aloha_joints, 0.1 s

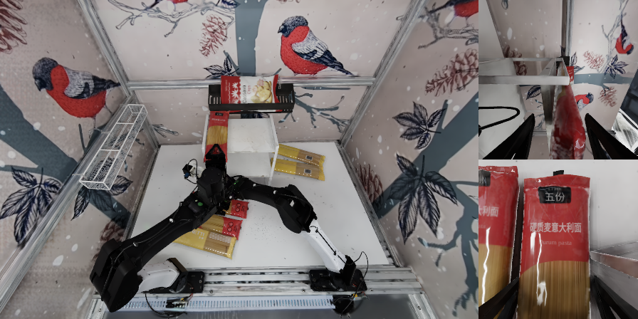R joints 52 142 113 -33 -12 -24, 332 174 14, 10 49 -87, 98 -21 0, 94. L joints -40 71 50 21 -41 -90, 368 144 348, 100 3 -1, 1 -1 100, 70. Camera -118 58 900, 64 0 -77, -1 -100 -1
[-0.691, 1.231, 0.873, 0.368, -0.713, -1.567, 0.75, 0.907, 2.482, 1.976, -0.577, -0.210, -0.413, 1.00]

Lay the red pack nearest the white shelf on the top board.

[-0.692, 1.234, 0.873, 0.374, -0.713, -1.562, 0.76, 0.909, 2.494, 1.972, -0.588, -0.202, -0.411, 1.00]
